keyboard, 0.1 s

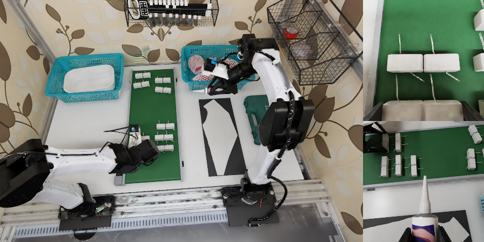R 109 607 507, -68 73 1, 3 1 100, 25. L -179 804 355, -6 78 63, 100 2 8, 76. Camera 851, 0 85 52, 100 0 0

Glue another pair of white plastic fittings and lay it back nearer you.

R> x25 L> x13
